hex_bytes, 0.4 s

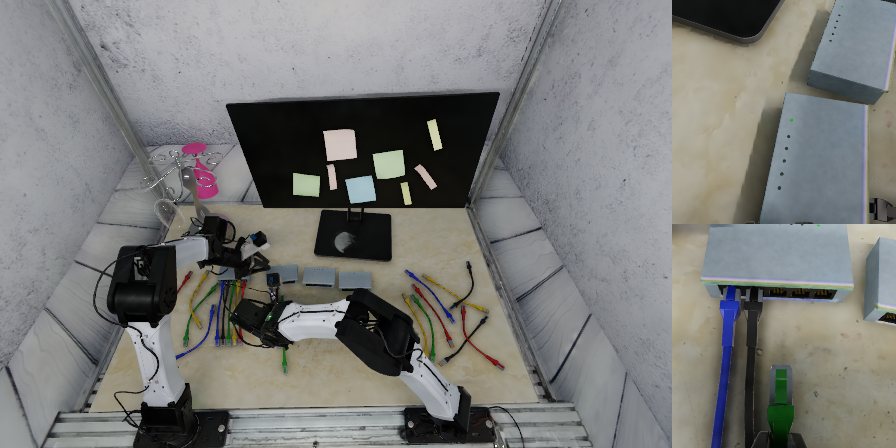R -159 836 433, -5 71 70, 99 -5 12, 6. L -223 821 571, 75 63 22, 29 -1 -96, 14. Camera 877, 0 74 67, 100 1 0

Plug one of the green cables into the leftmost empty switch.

80C8039297F17FD809FFF800800800800800800D61
